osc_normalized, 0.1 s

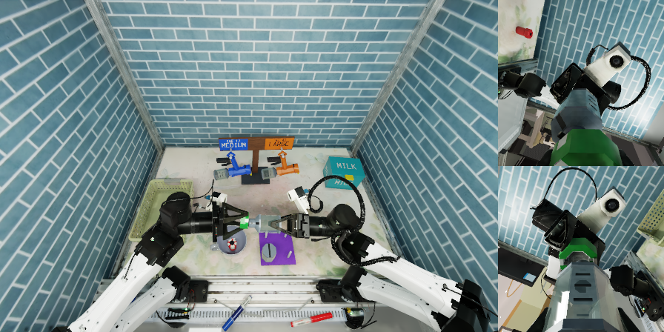R 126 -16 317, 2 100 7, 43 5 -90, 50. L 132 73 330, 13 -98 -13, 30 -8 95, 46. Camera -128 61 883, 64 -1 -77, 0 -100 1

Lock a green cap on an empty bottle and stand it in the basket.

[0.002, -0.001, -0.003, 0.000, 0.000, 0.000, 0.84, 0.000, 0.000, 0.000, 0.000, 0.000, 0.000, 1.00]
